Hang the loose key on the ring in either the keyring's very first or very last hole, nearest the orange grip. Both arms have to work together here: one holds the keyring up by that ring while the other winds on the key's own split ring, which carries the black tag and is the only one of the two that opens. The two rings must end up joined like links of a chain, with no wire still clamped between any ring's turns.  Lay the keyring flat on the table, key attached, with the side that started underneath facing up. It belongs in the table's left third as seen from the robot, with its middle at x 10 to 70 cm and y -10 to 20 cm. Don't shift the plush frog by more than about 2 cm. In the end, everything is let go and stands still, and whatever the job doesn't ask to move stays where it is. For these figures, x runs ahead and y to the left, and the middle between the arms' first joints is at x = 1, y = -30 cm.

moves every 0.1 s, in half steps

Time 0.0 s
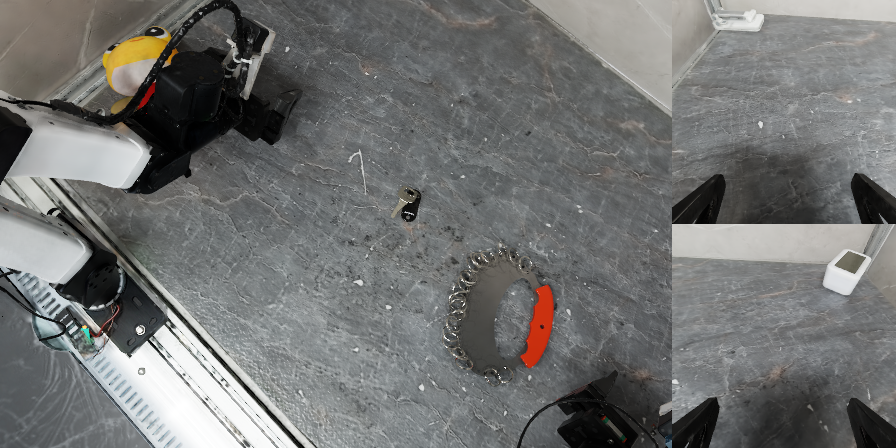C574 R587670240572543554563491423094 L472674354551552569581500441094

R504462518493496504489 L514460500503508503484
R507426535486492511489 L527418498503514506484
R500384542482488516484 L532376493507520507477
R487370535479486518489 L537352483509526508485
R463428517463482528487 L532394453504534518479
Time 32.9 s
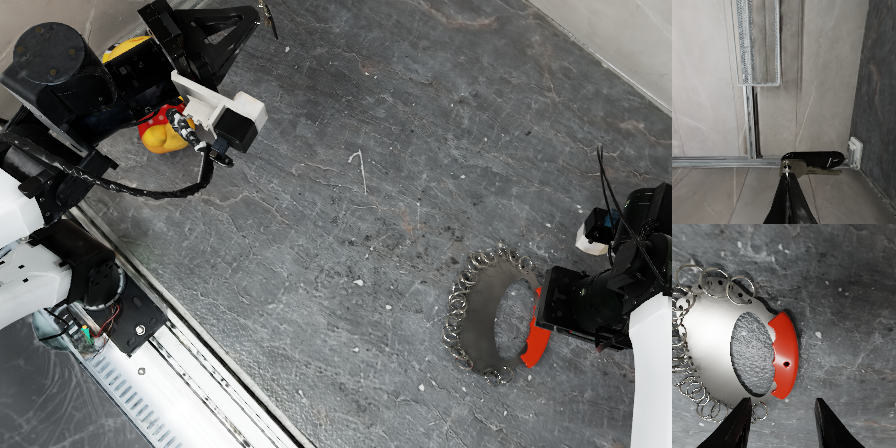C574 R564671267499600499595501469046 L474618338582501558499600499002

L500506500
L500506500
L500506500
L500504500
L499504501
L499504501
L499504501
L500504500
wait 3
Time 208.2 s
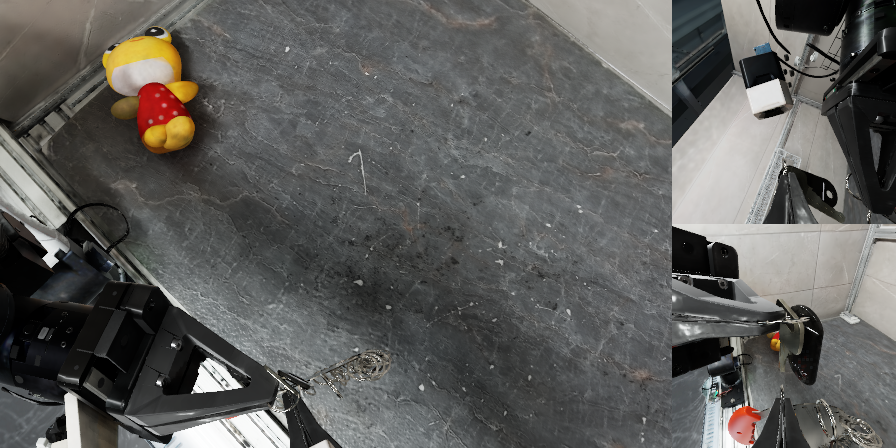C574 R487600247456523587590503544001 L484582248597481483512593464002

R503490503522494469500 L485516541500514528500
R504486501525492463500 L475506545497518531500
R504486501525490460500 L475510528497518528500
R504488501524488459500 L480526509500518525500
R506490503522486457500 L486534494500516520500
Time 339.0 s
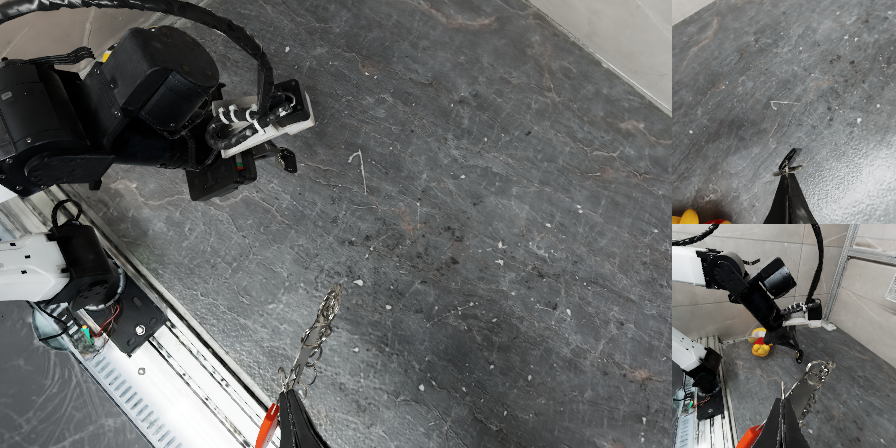C574 R487599248468519593594491534001 L478637310560577522521511403002

R503496500506494483500 L523418489534528466499
R503496500506492480500 L523416486535530467499
R504496501506492480500 L523414483537530469499
R506496500507492479500 L523412480539532469499
R503494500507490479500 L521408479542530469499
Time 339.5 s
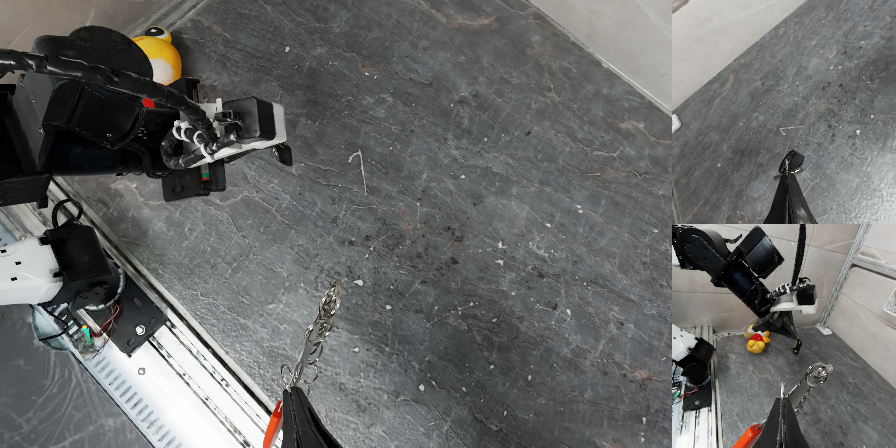C574 R487599248467519592591480536001 L477626307574563524509526404002

R501492499507490479500 L520402477544530467499
R503492497507490479500 L517398477544530467499
R503490497508490477500 L514396477544528467499
R503488497508490477500 L511392474545526466499
R503486497510490479500 L510386467548526463499
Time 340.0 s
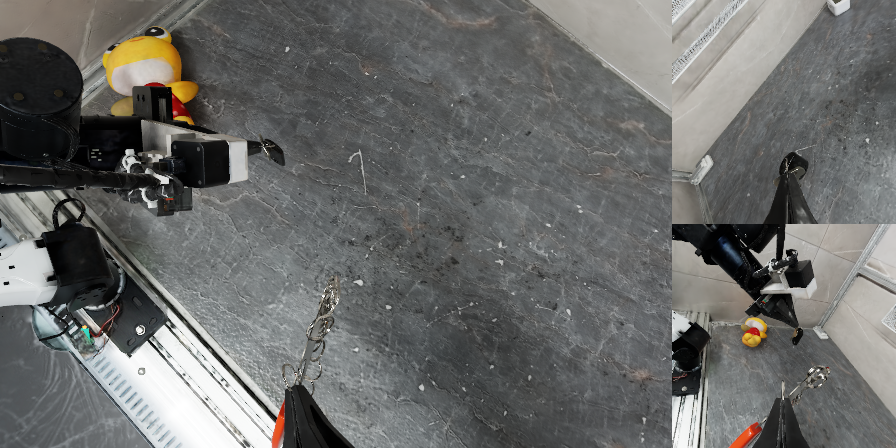C574 R488600248465521591585466541001 L476613301586546522496550413002

R503484497510490479500 L508382469549524462499
R504482499510490479500 L510384470551520463499
R503482497508490480500 L510390473551516463499
R501482499510490482500 L510390470552514462499
R501484499508490483500 L507390473551510460499
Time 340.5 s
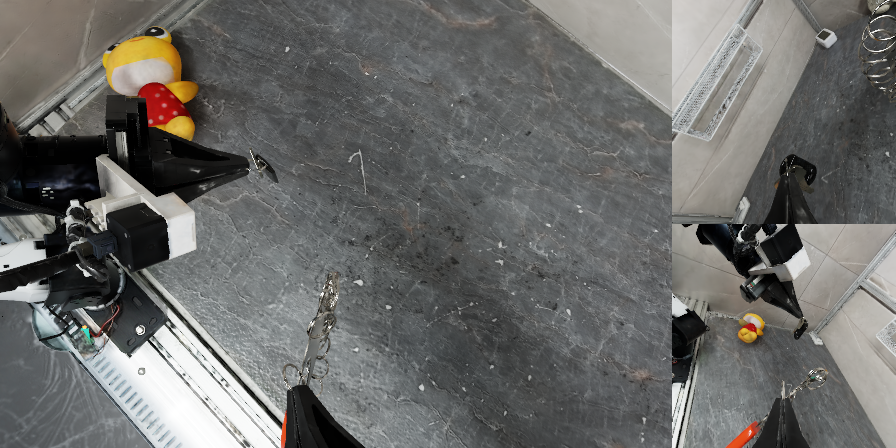C574 R488600248463522590577454543001 L476602291595527515490572432002

R501486499508492483500 L510398470548508460499
R501486499507492484500 L513408470545504460499
R500484500507492484500 L514420469539500463499
R500484500506494486500 L514430469534496463499
R500486500506494489500 L510436470527492465499
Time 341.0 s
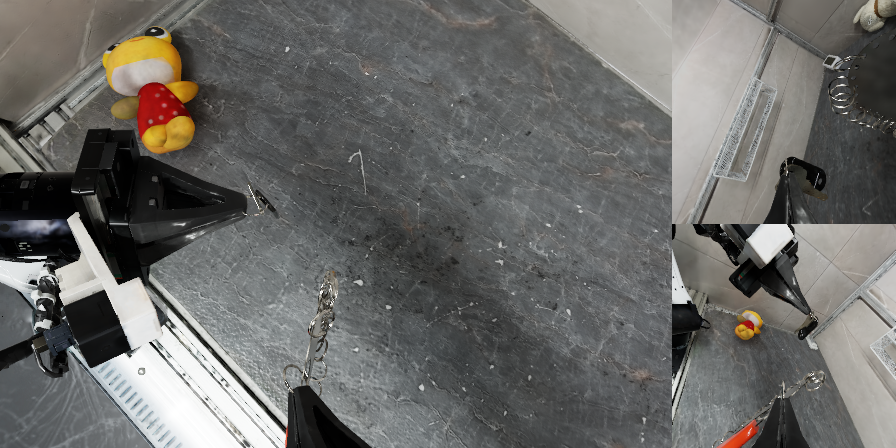C574 R489599248461522589571446544001 L477594281599512507493588453002

R501490501503494489500 L504438473520488466499
R500494503503496491500 L497440475514486469499
R500492503503496491500 L493444476508484469499
R499492501503496494500 L489454477504484473499
R499492501 L484462476500484477499
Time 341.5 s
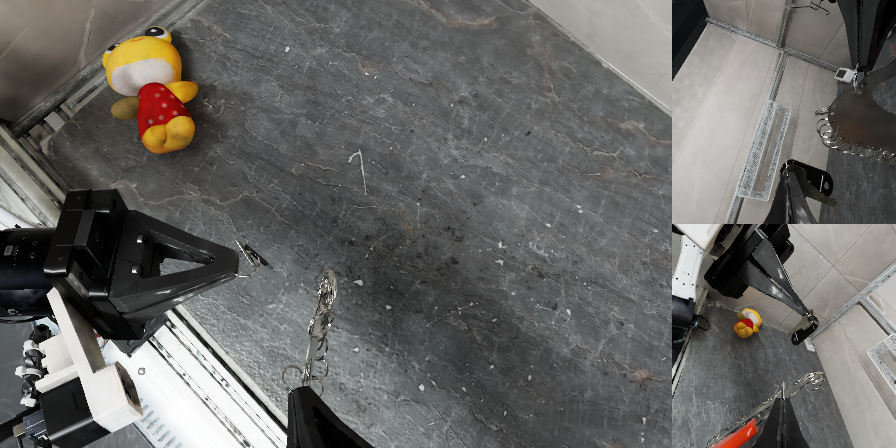C574 R489599248460523589567441545001 L477591269600499503502594467002

R500492503 L479468476497484483499
R500492503 L476474476494482486499
R500492503 L480486477493480493499
R500494500 L483496477491478497499
L491494492490480499499
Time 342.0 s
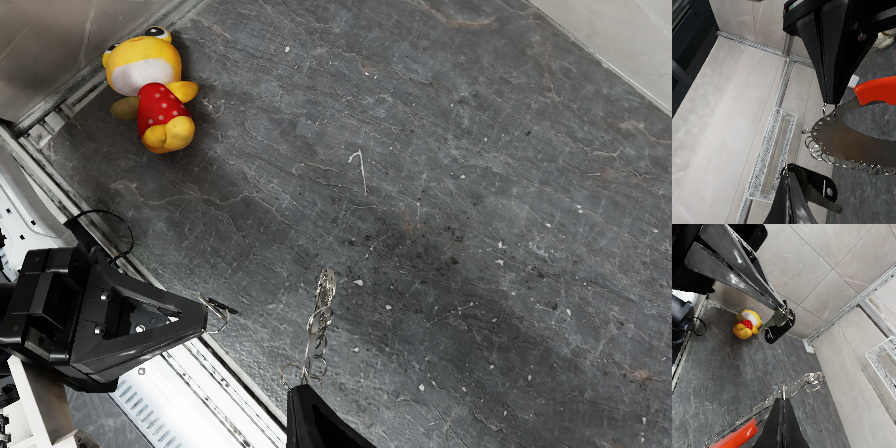C574 R489597248460522589566440545001 L472590260600494503507595471002

L506498497489478500499
L517498500489478500499
L520498494489482500499
L521500490490486501499
L518496493487488499499
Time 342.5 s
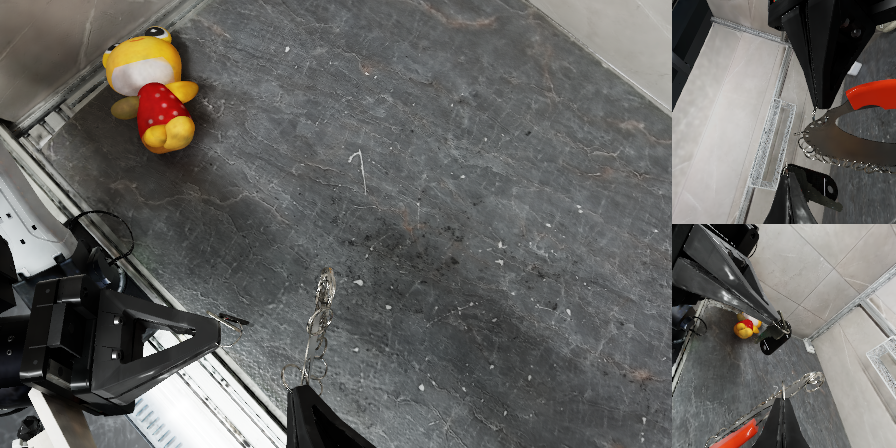C574 R489598248459523589566440545001 L474593257599496513507596473002

L518492496484488499499
L514486497484492496499
L514486497484492496499
L514482497482492496499
L516484496482492496499
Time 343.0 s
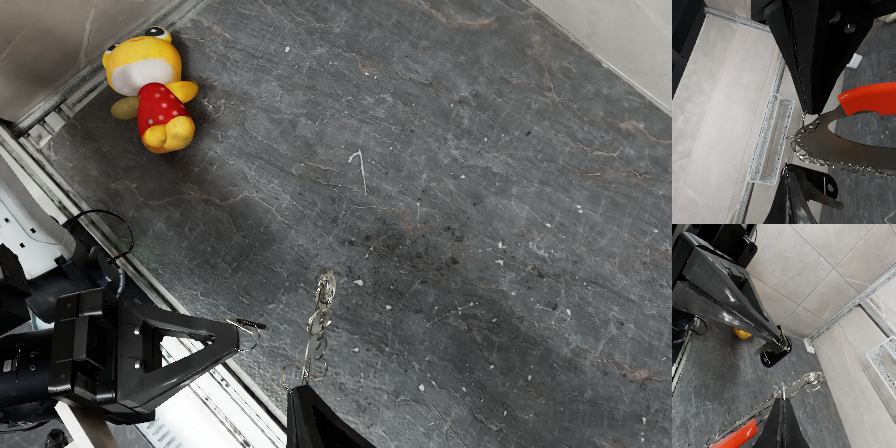C574 R489598248459523589566440545001 L477595256598498518507596474002

L511480497483494494499
L507476499483496494499
L503472503482496493499
L501472501482496493499
L501474501484498493499
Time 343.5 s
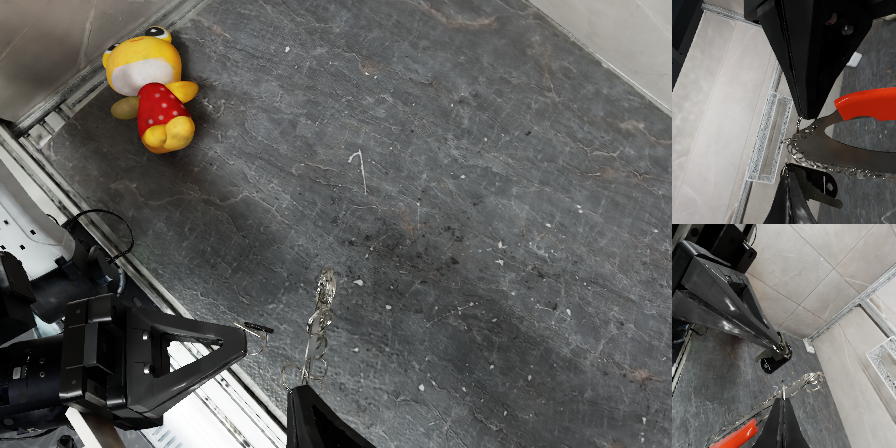C574 R489598248459523589566440545001 L478595256598498519507596473002

L501474501484498493499
L501478501486498494499
L501486501490498496499
L501494501
hold
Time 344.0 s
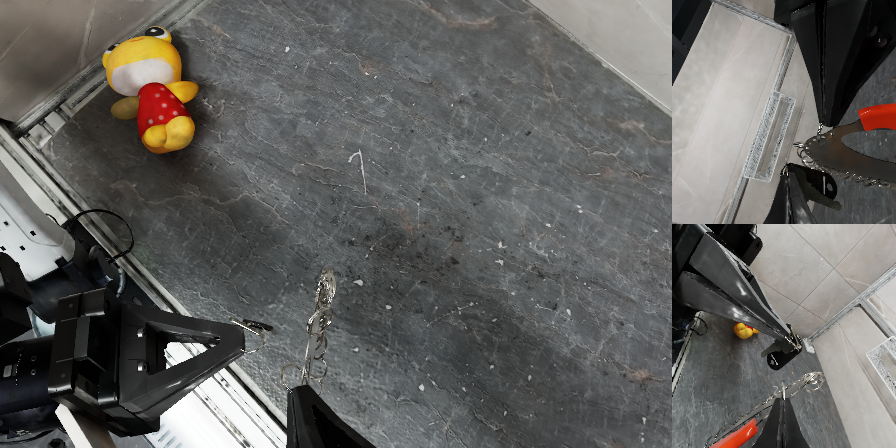C574 R489598248459523589566440545001 L478592256598497520510594466002

hold
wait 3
L504504496
L507506493
L510508490
L511506489
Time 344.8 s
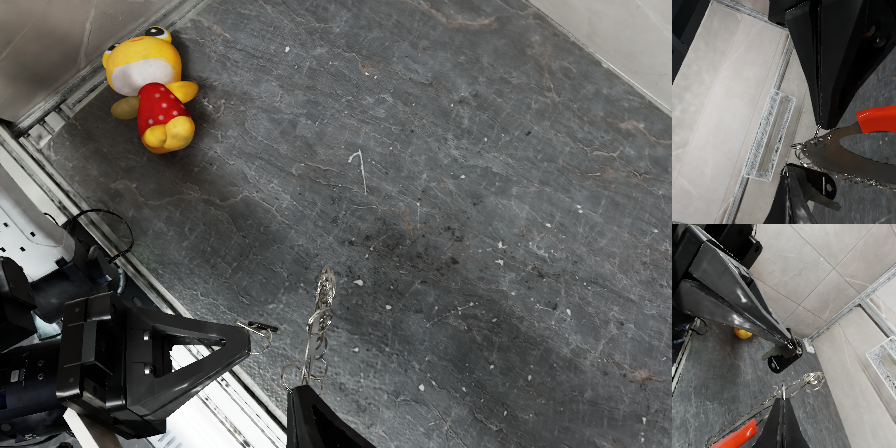C574 R489598248459523589566440545001 L479593256598497522510594468002

L510506490
L511504489
L511504486
L513506484
L511506483499506499499
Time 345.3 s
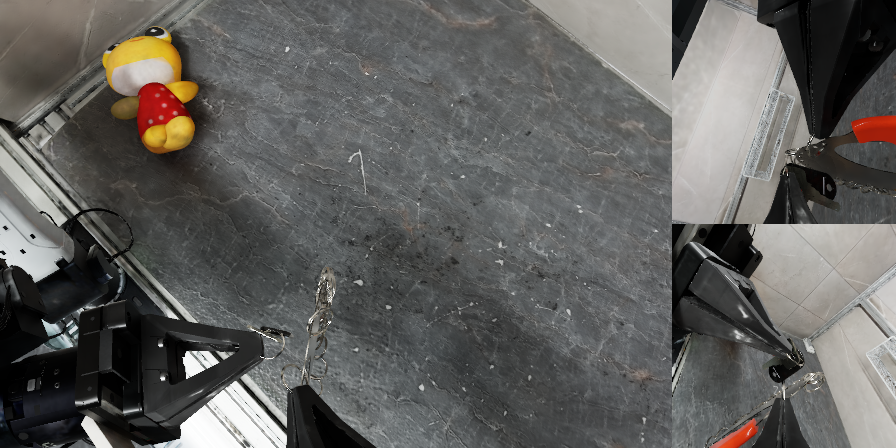C574 R489598248459523589566440545001 L481594255597497523510594468002

L508506483499506499499
L510506482500506500499
L510506484499506499499
L507504487
L504502490499506499499
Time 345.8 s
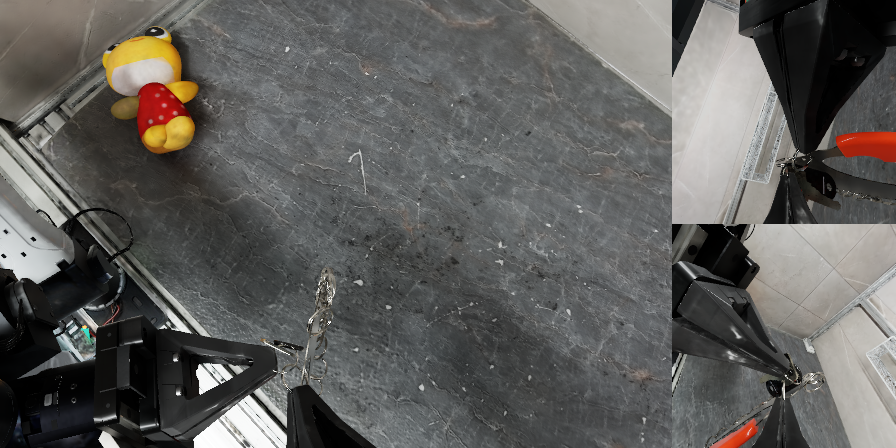C574 R489598248459523589566440545001 L483595253597498523509595469002

L501500490499506499499
L500502492
L501502493
L501502493
L500502494
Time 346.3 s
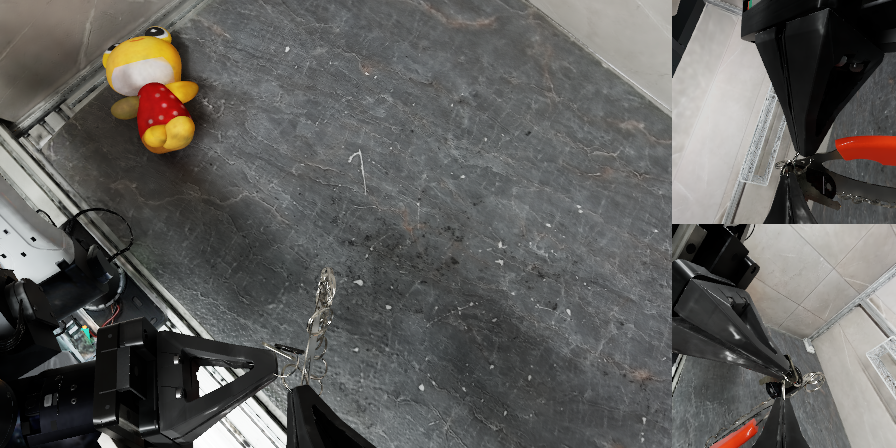C574 R489598248459523589566440545001 L483595252598498522509594468002

L499502496
L500504497
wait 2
L500504500
L500504500
L500504500
hold
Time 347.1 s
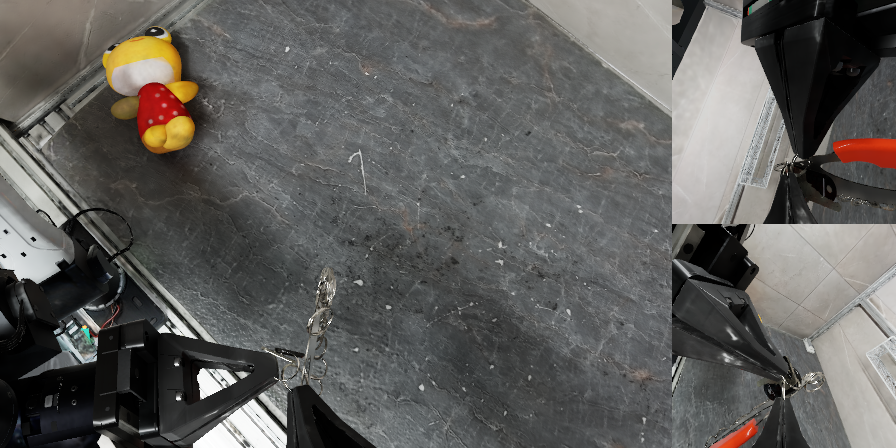C574 R489598248459523589566440545001 L483595252598497520509594468002

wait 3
L497504500
L496506499
L497508497
L497510497
L499512496
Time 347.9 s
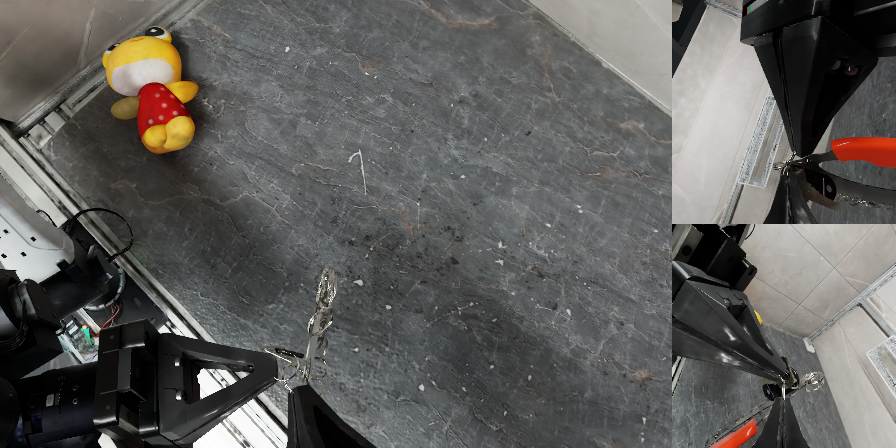C574 R489598248460523589566440546001 L483596252598497520510594467002

L499514496
L500516494
L500516494506498503499
L497516494506496503499
L494516494507496504499
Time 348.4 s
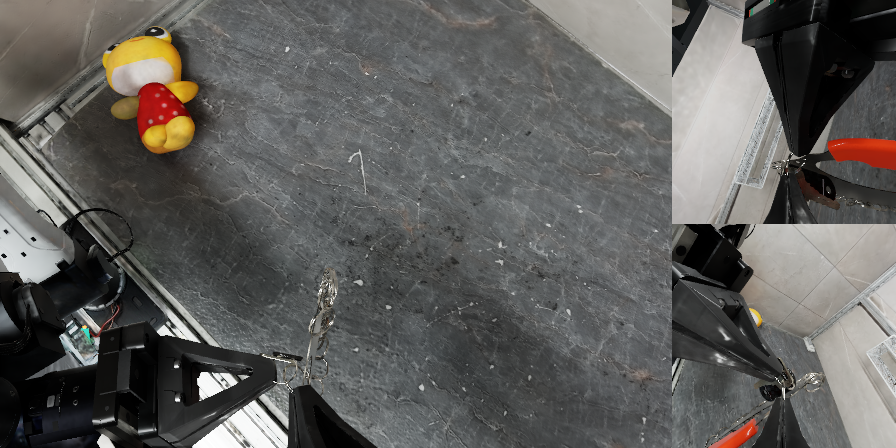C574 R489598248460523589566440546001 L483596251598496520511593464002

L493516493507496504499
L490516493509496506499
L494516494510498504499
L496514496511498506499
R504498504 L499516496511498506499
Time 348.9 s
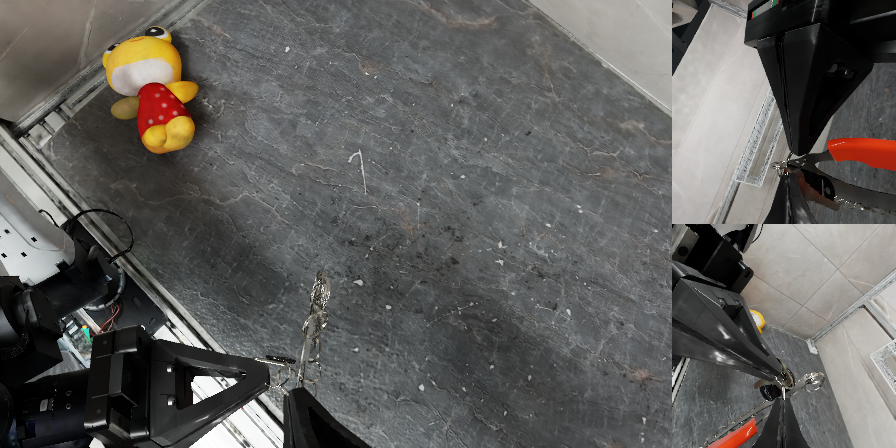C574 R488598248458523588565441547001 L482597251598496520512592464002

R504498504 L499514496511498506499
R503496503 L499514496511498506499
R503496503 L499514496511498506499
R504496504 L499514496509498506499
R506496503 L500514497509498506499
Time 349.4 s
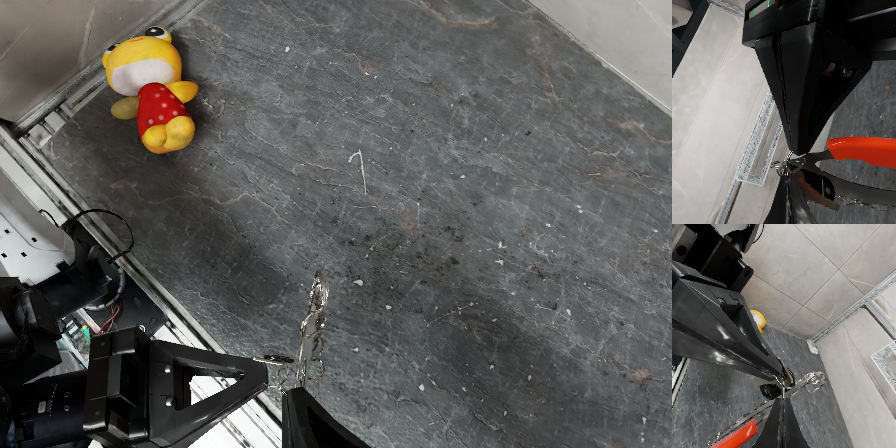C574 R488598248458524587565441548001 L481597251598496521511593465002

R506496503 L500512497507500504499
R506494503 L501510496507500504499
R504494501 L500510497506500503499
R504494501 L500508497
R504492501 L499506499
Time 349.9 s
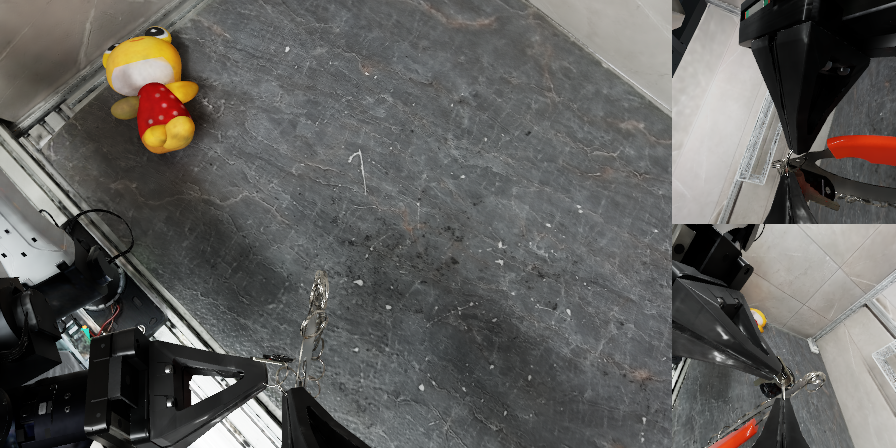C574 R488599248458525587565441548001 L481597251598497521511594466002

R506492503 L501506499
R504492501 L501506499
R504492501 L501504499
R504492501
R504492501
R504490501
R504490501
R504490501
R504490501
R504490501
R504490501
R504488501
R504488501 L496500499
R504488501 L493500496
R501490501503502503500 L490500496
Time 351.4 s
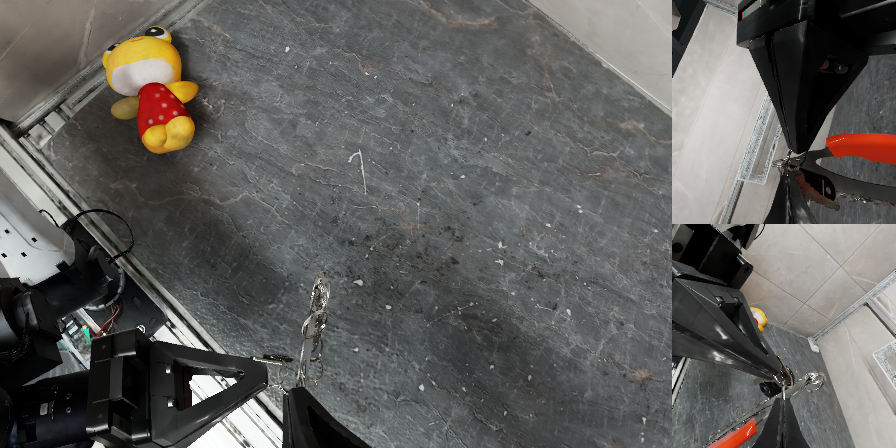C574 R488599248458525587565441548001 L481598251598497521510594468002

R501490501503504506500 L489502494
R501490501499506513500 L490502496
R504490501499510518500 L491502494
R504488501497512523500 L494500494
R506488503497514525500 L494500494
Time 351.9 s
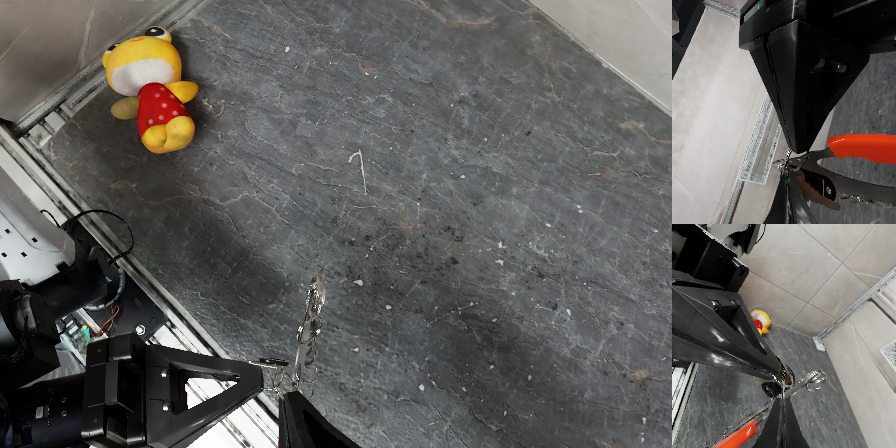C574 R487600247457525587569447549001 L480598250598497521510594468002

R506488506497516525500 L494498497
R506488506499516527500 L494498500
R506488506499518527500 L494498500
R507488507497518528500 L494498500
R507486507497518528500 L494496500
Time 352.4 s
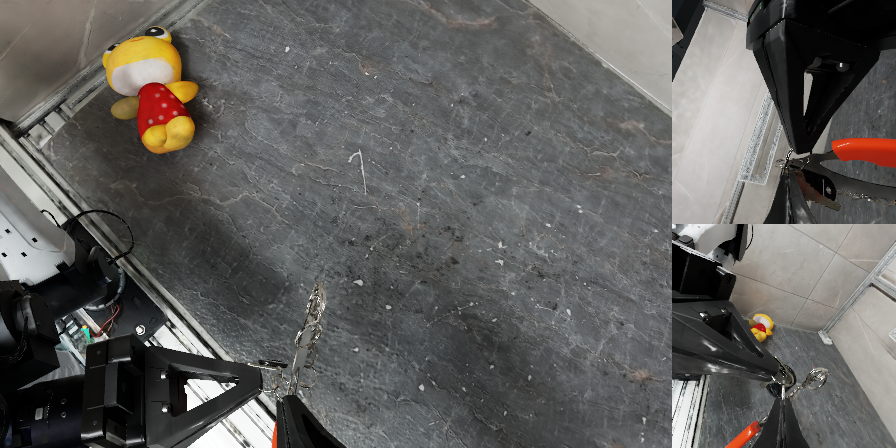C574 R486601247459524588578459548001 L480599250598497521509595469002

R506486508497518528500 L494496500
R506486508499518527500 L494496500
R507486507499518527500 L496496499
R507484507499518527500 L496496499
R507486507499518527500 L496496499
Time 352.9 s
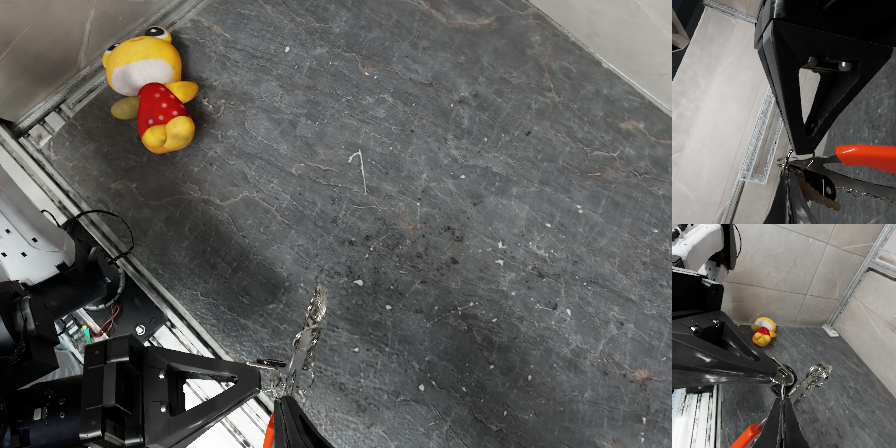C574 R486601246461523589585473544001 L480599250598497521509595469002

R507486507502514521500 L496496499
R509486508503512514500 L496496499
R509484508506510508500 L496496499
R510486507506510506500 L496496499
R510486507506510503500 L497496497
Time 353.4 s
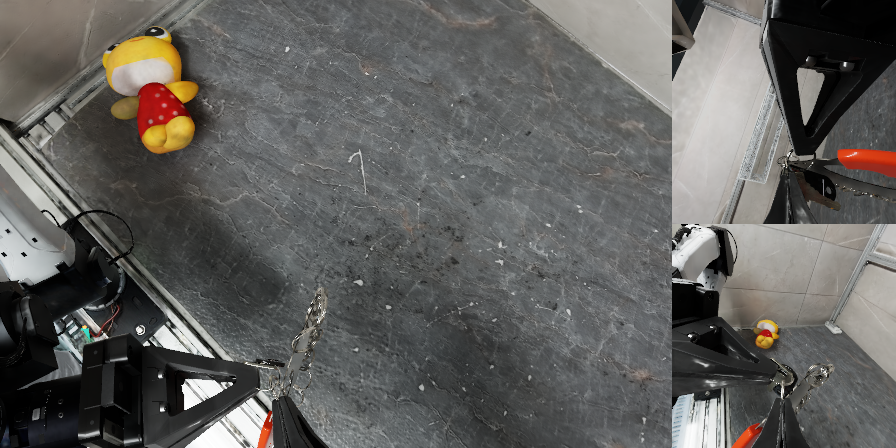C574 R485601246462522590588480542001 L480599250598497521510595469002

R510486507506510503500 L497498497
R510486507506508503500 L497496497
R510486507506508503500 L497496500
R510486507506508503500 L497496500
R510486507506508503500 L497496500
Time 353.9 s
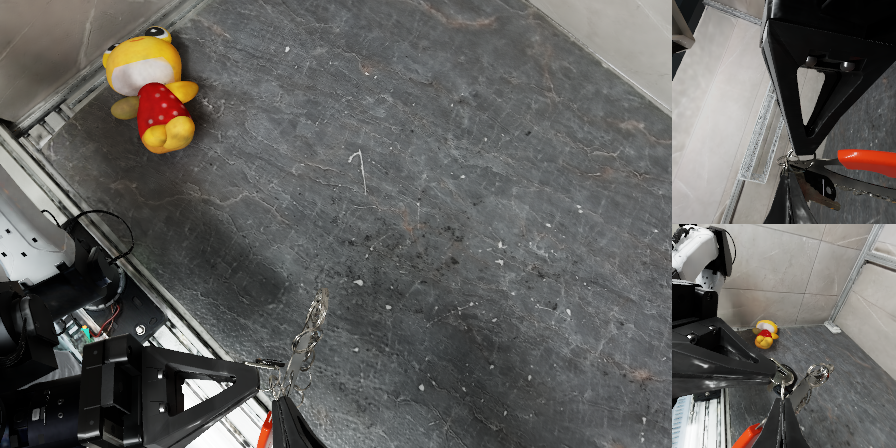C574 R485601246463522590589481542001 L480599250598497521510595469002

R510486507506506503500 L497498497
R510486507506506503500 L497498497
R510486507507506501500 L497496497
R509486508503510508500 L496496499
R507486507501512516500 L494496497
R507486507499514521500 L493496499
R507486507499516524500 L491496497
